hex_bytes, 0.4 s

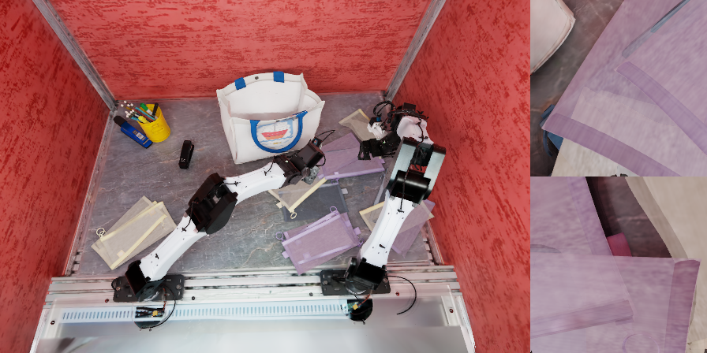R 385 901 559, -18 97 16, 97 15 19, 92. L 149 914 517, 34 77 53, 84 0 -54, 2. Camera 934, -1 88 47, 100 1 0

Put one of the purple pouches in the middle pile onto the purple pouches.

7FE7FC812800800800076806800800800800800FC3
